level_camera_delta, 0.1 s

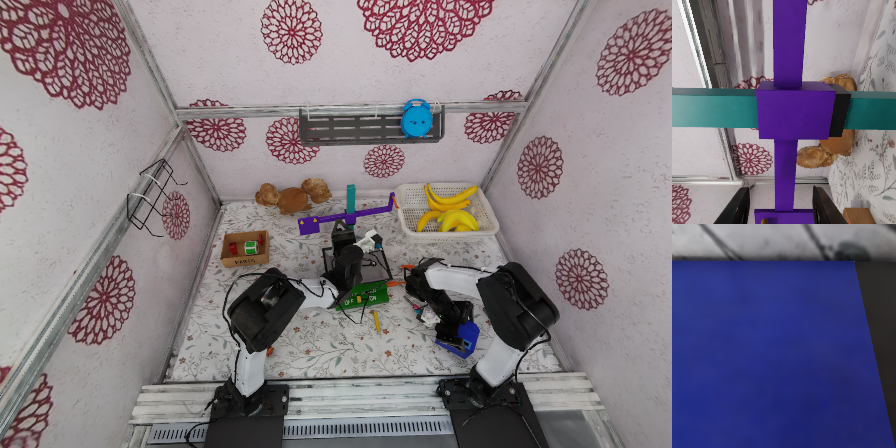R 357 818 269, 61 71 -36, 52 -1 86, 83. L 0 674 551, -18 1 98, 2 100 0, 42. Camera 881, -1 77 64, 100 2 0

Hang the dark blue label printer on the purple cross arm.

R494482504516500501495 L500500500500500500499
